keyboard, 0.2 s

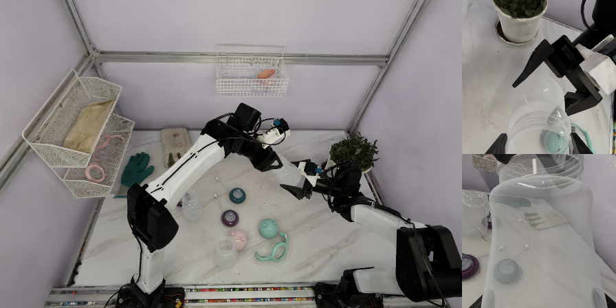R 207 669 477, -88 17 43, 37 -30 88, 79. L 149 581 472, 75 65 13, 31 -18 -93, 48. Camera 870, 2 76 65, 100 -2 0

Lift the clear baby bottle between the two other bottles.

R> x41 L> d1 f2 w1 k1 x10
